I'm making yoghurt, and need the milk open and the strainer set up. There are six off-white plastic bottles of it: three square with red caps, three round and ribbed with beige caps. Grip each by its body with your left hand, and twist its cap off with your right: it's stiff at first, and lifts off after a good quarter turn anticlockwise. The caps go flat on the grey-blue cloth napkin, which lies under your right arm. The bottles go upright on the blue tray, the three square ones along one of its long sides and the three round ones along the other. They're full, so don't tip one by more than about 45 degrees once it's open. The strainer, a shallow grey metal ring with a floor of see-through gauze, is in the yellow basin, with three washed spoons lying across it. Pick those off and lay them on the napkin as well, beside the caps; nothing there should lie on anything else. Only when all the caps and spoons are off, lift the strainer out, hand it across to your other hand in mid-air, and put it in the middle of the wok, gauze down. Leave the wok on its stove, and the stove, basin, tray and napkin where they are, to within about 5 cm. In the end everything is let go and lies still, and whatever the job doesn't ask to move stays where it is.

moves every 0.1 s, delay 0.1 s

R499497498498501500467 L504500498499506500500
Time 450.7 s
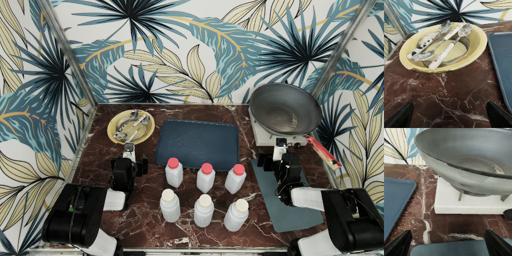C552 R586696378501537593600494502091 L439702373489540591599514506091

R498495497495502501467 L508500496499511499500
R497490495492503502482 L512500493498518499500
R495482496491504503500 L516499491498523499500
R495481495489505503500 L520498490499528499500
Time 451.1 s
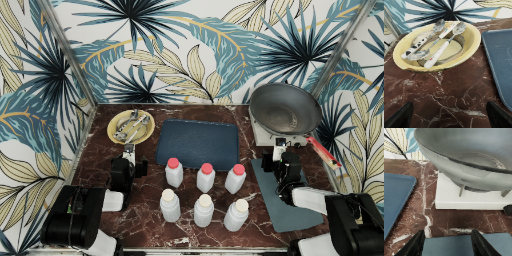C552 R585695376501542591600494502058 L440702372497541591599513497091

R496487491486506503500 L524499488499530499500
R497493488484506503500 L527501486499532499500
R497494486482507503500 L529500485499533499500
R497492485482507503500 L529499485500533498500
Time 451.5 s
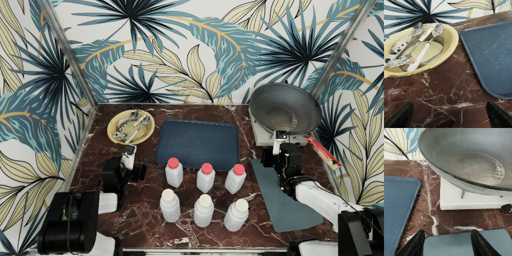C552 R583688376502551586600497499058 L444702370520543588596511473091

R496489485482508503500 L528497485501533498500
R497488483481508503500 L528494486503533497500
R497488482481508503500 L528492488504533496500
R497487481480508503500 L528494487504532496500
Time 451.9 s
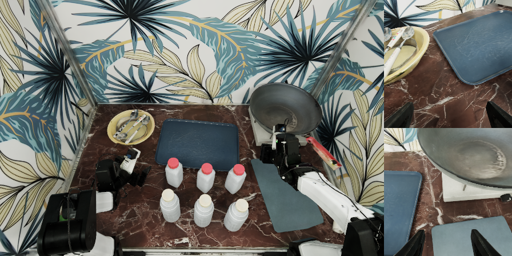C552 R580683373504566575600500494058 L451702365547542578583509445091

R497489479479509502500 L527497486504532495500
R496491479477509502500 L527497484504532494500
R497493478476509502500 L526497484504531492500
R498493476476509502500 L526496483504531491500
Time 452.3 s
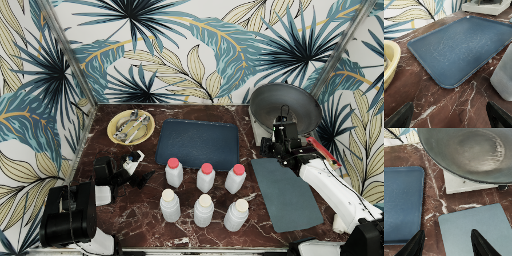C552 R578676371505576565599503489058 L457703363566539565567508427091

R497492475477508502500 L526496482504531490500
R496492475477507502500 L526496482504529489500
R495494476478506502500 L524496482503526488500
R496496478481506501500 L521496482502522489500
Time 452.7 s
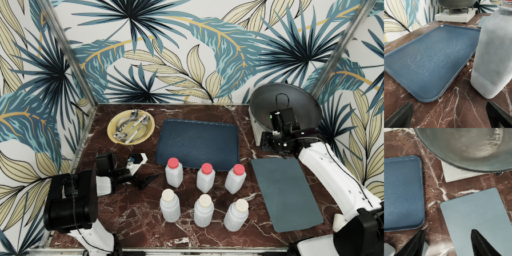C552 R576671368507586550598503482058 L463703360583532546547507412091

R497498479484505501500 L518496484502518490500
R498499481487504501500 L517495486501515491500
R498498484489503501500 L516496487500513491500
R497497487490503501500 L514496489500512491500
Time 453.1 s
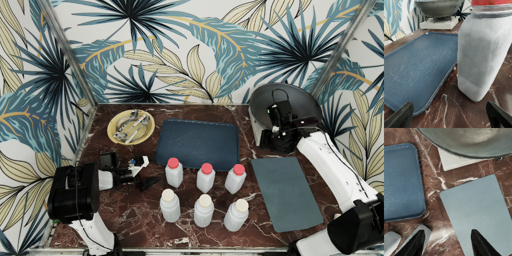C552 R575669364507592538597502478058 L468704358591526534533507406091

R497496489491503501500 L513496490499512492500
R497496490491502501500 L513496491499511492500
R497498490492502500500 L510495492499509493500
R498499491494501500500 L507495491498506493500
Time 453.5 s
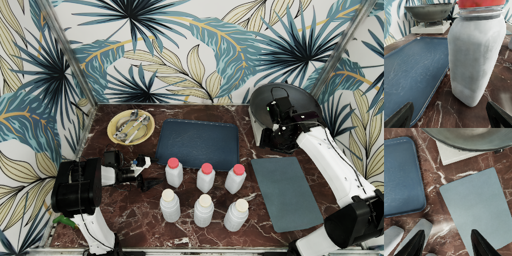C552 R575667363507594532597502475058 L471704357594522526525507403091

R499501492496501499500 L504495493498504494500
R499501494497501500500 L504495495498503495500
R499500495 L503495495498503495500
R499500496 L503495495498503495500
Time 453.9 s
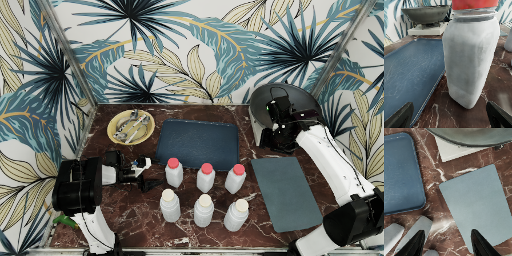C552 R575667362507595530597501475058 L471704356595521524523506403091

R499500497 L503496496498503496500
L502498498499502497500
L501498499
hold
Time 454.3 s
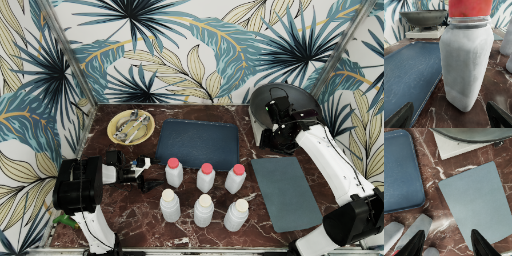C552 R574667360507596528597501474058 L472703355596518521521505402091

hold
hold
hold
hold
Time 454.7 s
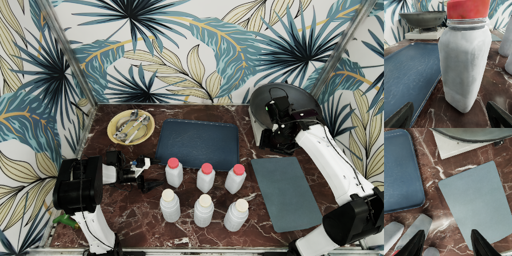C552 R574667360507596528597501474058 L472703355596517521520504402091

L504502500500502500500
L509503499499505499500
L515505497499509498500
L519506494498511498500
L520506491497511497500
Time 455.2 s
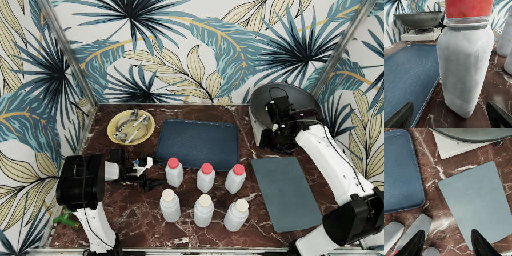C552 R574668360507596528597501474058 L475703356598516515514505401091

L521506489497511497500
L514504491497508497500
L512504492497507497500
L511503492497506497500
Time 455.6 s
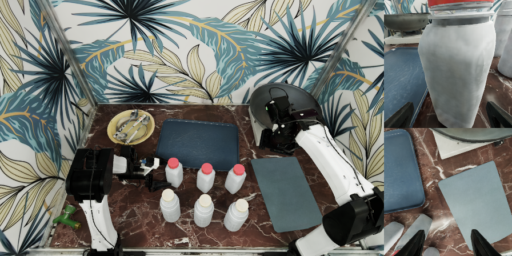C552 R574668360507596528597501474058 L482705354599514504503504400091

L511503492496506497500
L508502492496504498500
L507502493496504498500
L507502493497503498500
